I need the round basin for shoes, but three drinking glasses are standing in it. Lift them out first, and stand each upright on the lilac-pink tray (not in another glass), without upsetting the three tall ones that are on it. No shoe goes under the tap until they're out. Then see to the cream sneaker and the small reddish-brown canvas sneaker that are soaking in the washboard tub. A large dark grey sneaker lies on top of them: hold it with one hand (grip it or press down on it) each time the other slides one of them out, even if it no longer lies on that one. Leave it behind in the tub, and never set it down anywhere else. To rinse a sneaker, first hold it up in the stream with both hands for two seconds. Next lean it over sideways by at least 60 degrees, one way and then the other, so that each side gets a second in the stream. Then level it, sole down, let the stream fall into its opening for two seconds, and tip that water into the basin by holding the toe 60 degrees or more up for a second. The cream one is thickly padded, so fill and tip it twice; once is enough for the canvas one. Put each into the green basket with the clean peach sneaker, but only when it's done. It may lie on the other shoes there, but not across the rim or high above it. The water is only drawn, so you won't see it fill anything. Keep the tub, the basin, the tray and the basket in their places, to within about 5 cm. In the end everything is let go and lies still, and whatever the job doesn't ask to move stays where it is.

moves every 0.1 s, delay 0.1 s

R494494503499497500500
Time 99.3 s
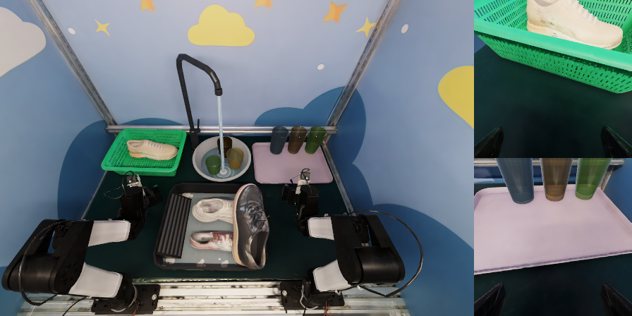C550 R570683363515546587599498485095 L402683358472545585595498533096

R487489507498495500500
R472474516497488500500
R458459525496483499500
R452460526496481499500
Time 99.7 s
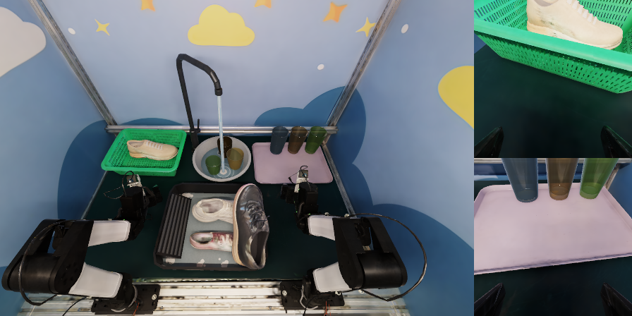C550 R564677367509548587600498491095 L402683358472545585595498533096

R454471520493481499500
R459486513490483498500
R460492513489483498500
R457492516490483498500
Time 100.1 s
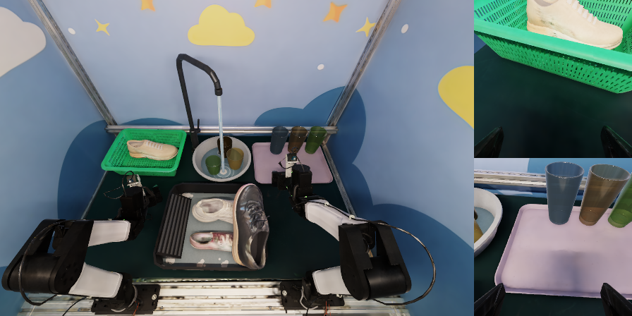C550 R552667374496550587600497506095 L402683358472545585595498533096

R456494517490483498500
R468498510492487498500
R468498510493487499500
R466497512493487499500
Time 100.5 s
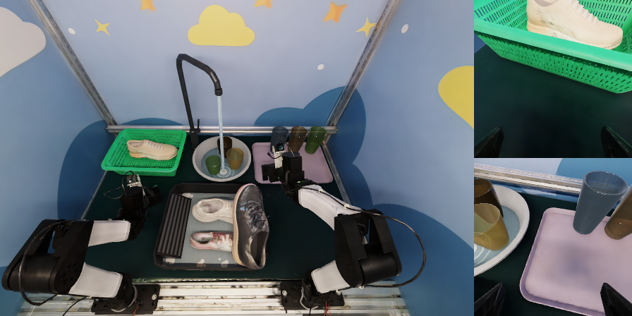C550 R540664380484557581598497521095 L402683358472546585595498533096

R457494518494485499500
R466494513496487499500
R466498512495487499500
R465501513494486499500
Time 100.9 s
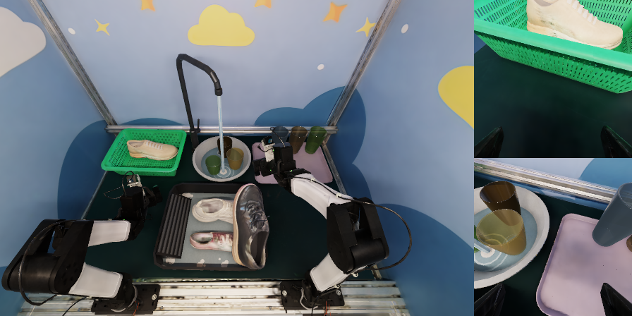C550 R531663385476560577595498532095 L402683358472546584595498533096

R457500518494484499500
R455503517494483499500
R460506513494485499500
R466508510495487499500
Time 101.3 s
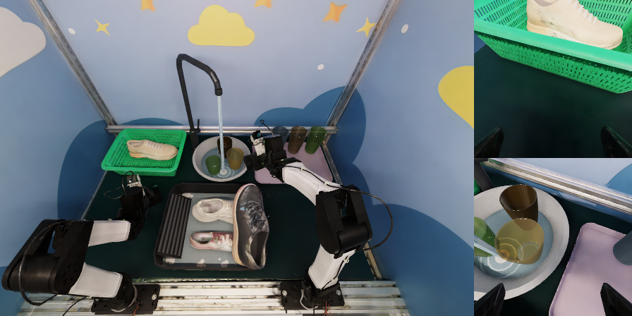C550 R518663392466564569589499545095 L402683358472546584595498533096

R472508507495488499500
R476506505496490499500
R481502504497492500500
R483502503498493500500
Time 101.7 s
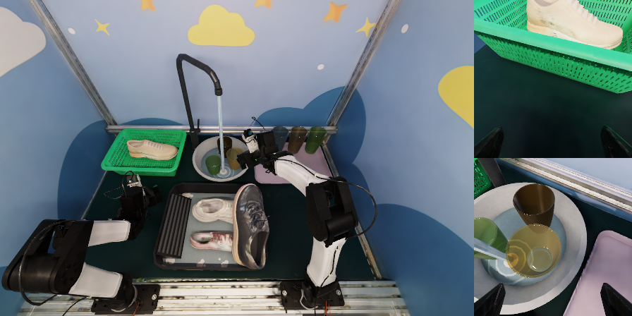C550 R512665394462566564586500551095 L402683358472546584595498533096

R484502502498493500500
R484503503498493500500
R484504503498493500500
R484503503499494500500
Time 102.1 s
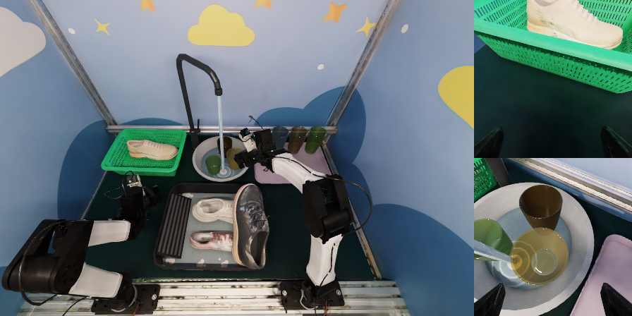C550 R509666396459567561584501555095 L402683358472546584595498533096

R485503503499494500500
R487502502499495500500
R490501501499495500500
R492500500499496500500
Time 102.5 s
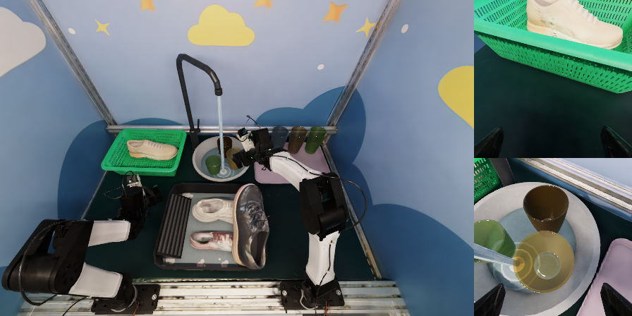C550 R507667396458568560582501557095 L402683358472546584595498533096

R492500500500497500500
R493499501500497501500
R493500501500497501500
R493500501
